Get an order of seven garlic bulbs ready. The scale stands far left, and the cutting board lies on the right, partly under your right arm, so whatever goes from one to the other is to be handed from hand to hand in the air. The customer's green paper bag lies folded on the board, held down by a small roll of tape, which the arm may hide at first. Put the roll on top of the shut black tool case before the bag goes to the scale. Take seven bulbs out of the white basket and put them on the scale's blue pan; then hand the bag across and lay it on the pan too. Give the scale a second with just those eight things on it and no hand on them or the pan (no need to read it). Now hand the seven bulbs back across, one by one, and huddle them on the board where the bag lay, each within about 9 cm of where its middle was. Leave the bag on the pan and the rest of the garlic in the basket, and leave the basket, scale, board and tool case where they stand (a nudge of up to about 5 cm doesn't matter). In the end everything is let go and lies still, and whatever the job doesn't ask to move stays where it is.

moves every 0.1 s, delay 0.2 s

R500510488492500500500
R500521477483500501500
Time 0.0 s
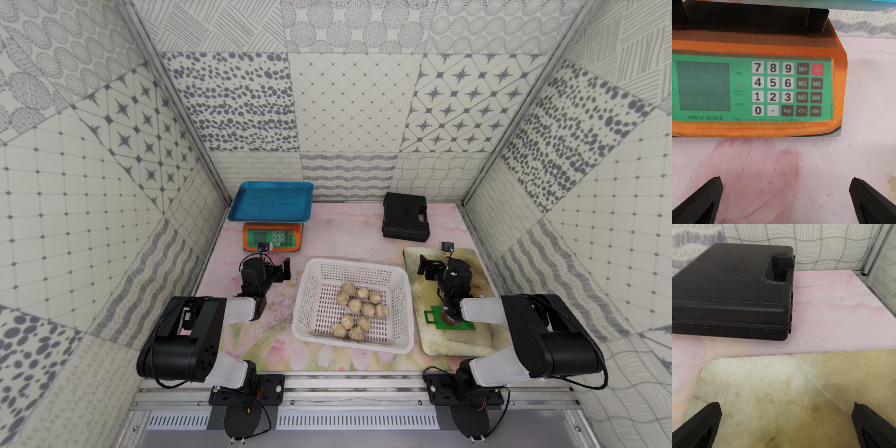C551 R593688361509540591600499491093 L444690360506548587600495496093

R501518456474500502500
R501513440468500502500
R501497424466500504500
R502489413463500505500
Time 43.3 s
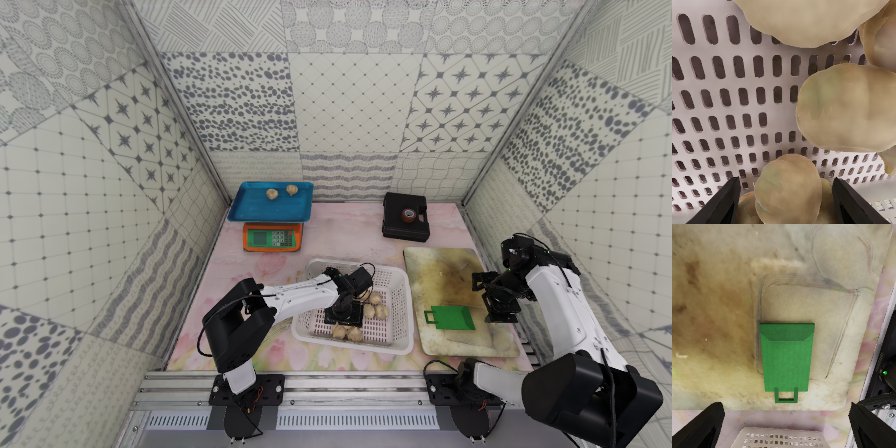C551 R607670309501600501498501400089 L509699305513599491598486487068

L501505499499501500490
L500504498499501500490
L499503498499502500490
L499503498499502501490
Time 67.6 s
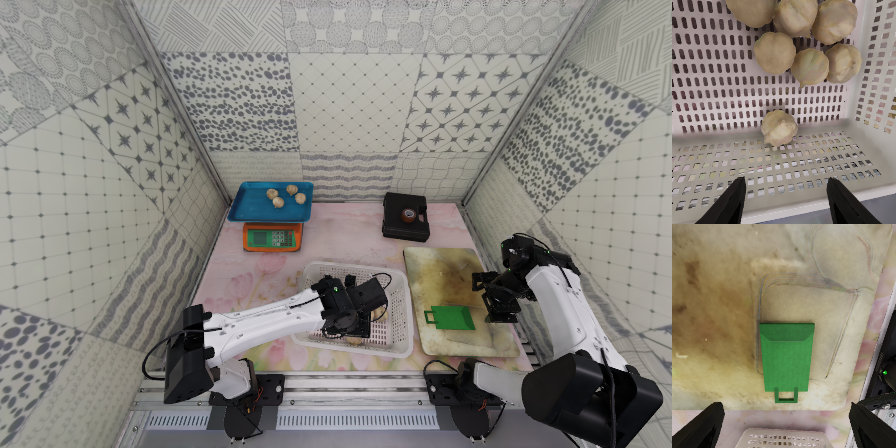C551 R607670309501600501497501400089 L512673295518598507598483487060

L495513494497500506500
L495513494497500507500
L495512495497500506500
L495508496497500505500
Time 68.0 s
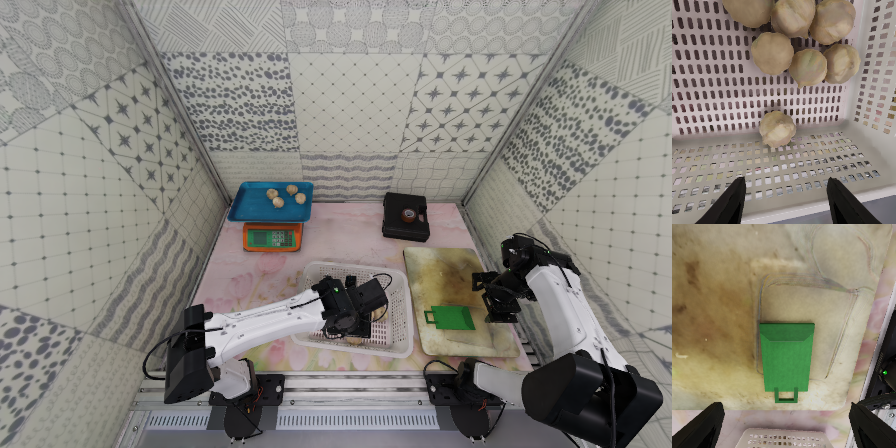C551 R607670309501600501497501400089 L513674295518598507598483487060

L496503497498500503500
L497500498
L498500499
hold
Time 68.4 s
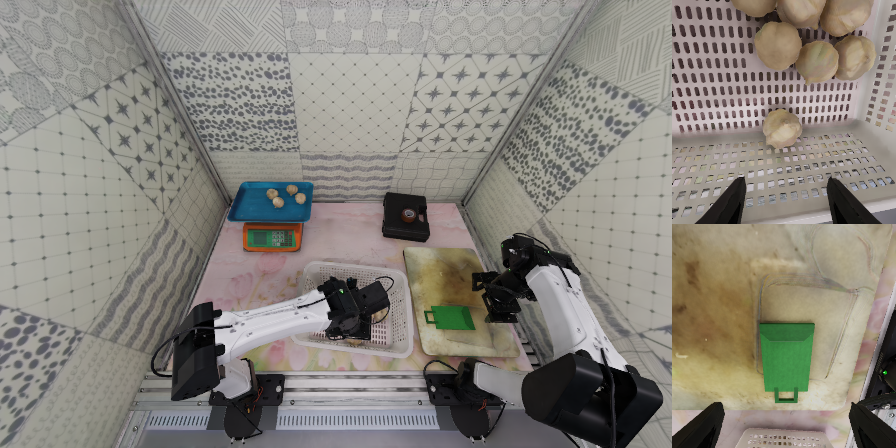C551 R607670309501600501497501400089 L512676294514599505598486487060

hold
hold
hold
L501499501
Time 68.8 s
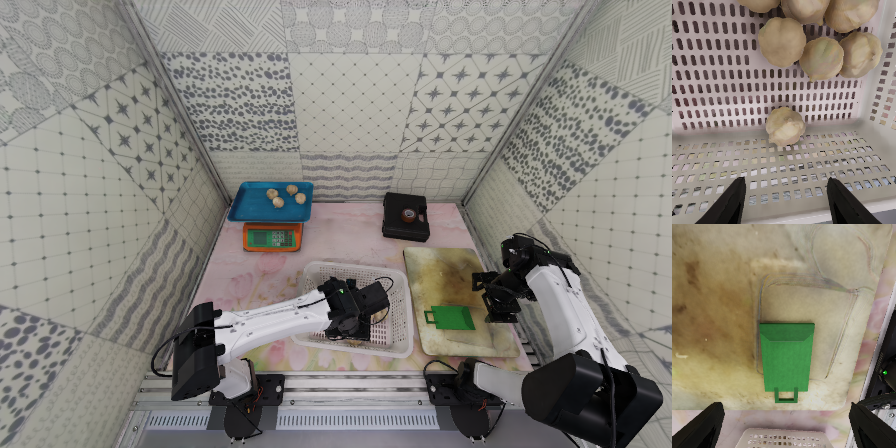C551 R607670309501600501497501400090 L512677294513599504598487487060

L501499501
L501499501
L501499501
L501499501
L501502498496502501505
L501505495491505502505
L506514498485505503506
L510521503481505504500
L513532505485503503500
L513540504490502501500
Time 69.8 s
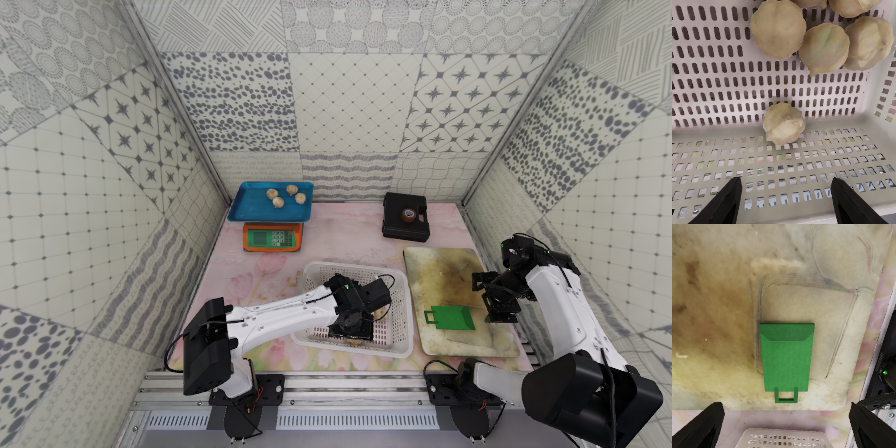C551 R607670309501600501497501400090 L513680293511599495598489487067

L509540498495501500500
L506540495
L501534493499501500500
L498526493499501501500
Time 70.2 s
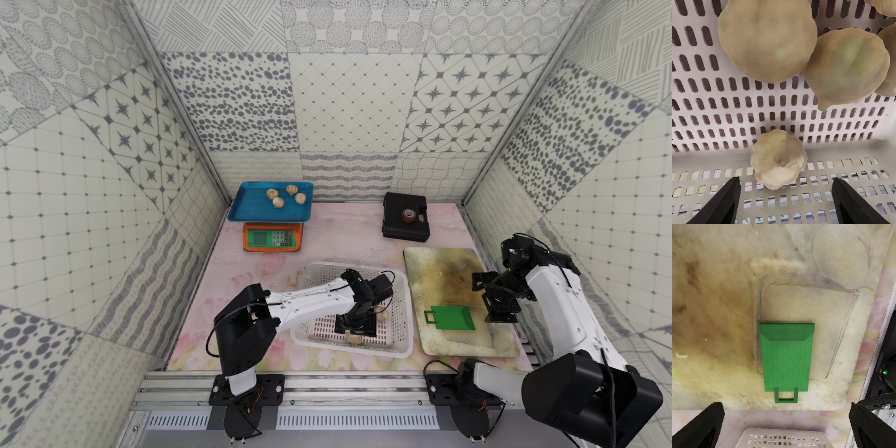C551 R607670309501600501497501400090 L516692295506599484599492488068

L499516494
L499511495
L497508495499501501495
L497508495499501501495
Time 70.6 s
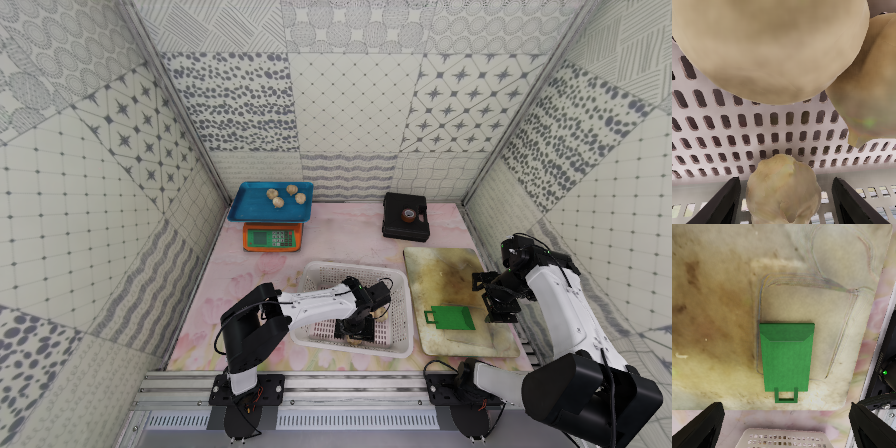C551 R607670309501600501497501400090 L515699294505599484599492487068

L497507495499501501490
L496507495499501502490
L496506495498501502490
L496506495498500502490
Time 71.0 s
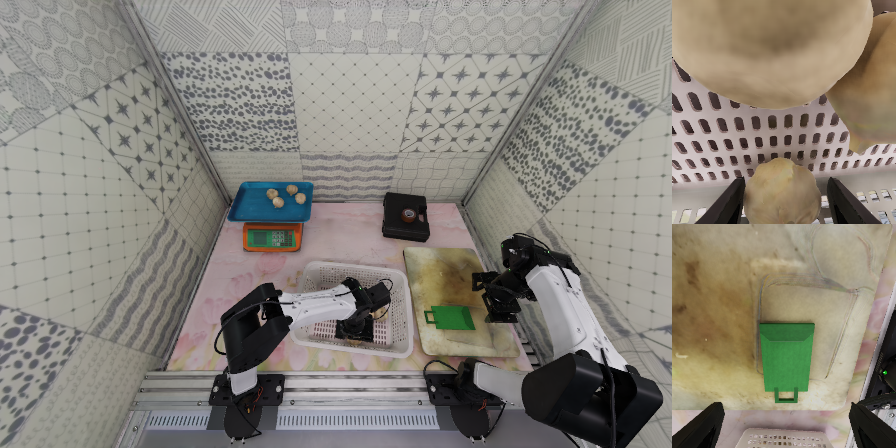C551 R607670309501600501497501400090 L515699294506599484599492487058

L496505496499500501490
L497504496499500501490
L496504496499500501495
L496504496499500501495
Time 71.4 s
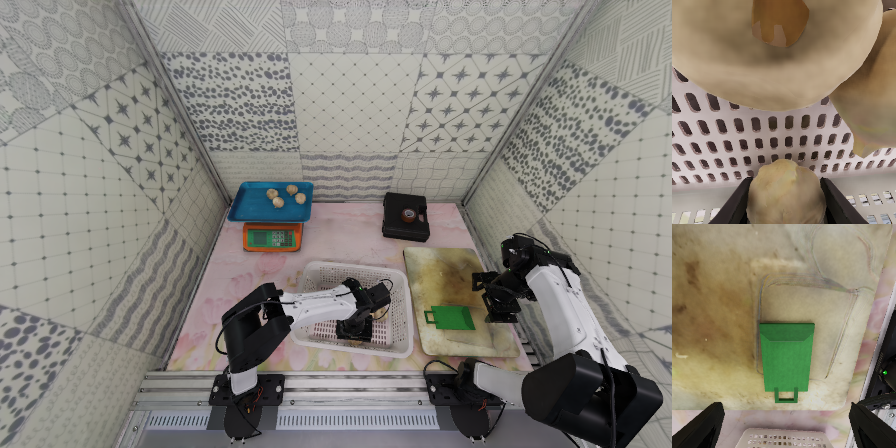C551 R607670309501600501497501400090 L515700294505599484599492487049

L497504496499500501495
L497504496499500502505
L497504496
L497504496
